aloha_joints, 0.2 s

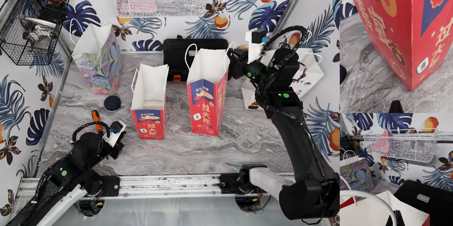R joints 2 62 58 -1 -32 3, 360 -206 372, 83 55 -8, 55 -83 -10, 1. L joints -38 10 15 -32 -2 9, 175 180 128, 73 -50 -47, -63 -76 -15, 0. Camera -138 4 837, 50 -1 -87, -2 -100 0
[-0.661, 0.167, 0.254, -0.562, -0.037, 0.157, 0.00, 0.028, 1.083, 1.018, -0.014, -0.562, 0.059, 0.02]

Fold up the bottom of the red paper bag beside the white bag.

[-0.954, 0.417, 0.372, -0.533, -0.095, 0.095, 0.00, 0.138, 1.183, 1.235, -0.380, -0.194, -0.023, 0.00]
